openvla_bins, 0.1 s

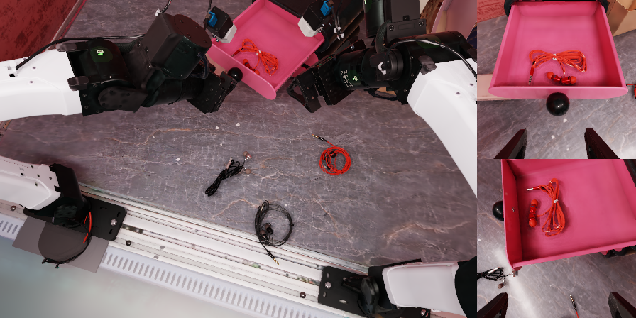R 131 -146 621, -44 -12 89, 77 -56 30, 89. L -35 -148 627, 49 -27 83, 76 60 -25, 52. Camera 704, 0 -40 -92

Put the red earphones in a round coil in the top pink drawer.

134 137 131 127 130 130 255 128 128 128 128 128 128 147
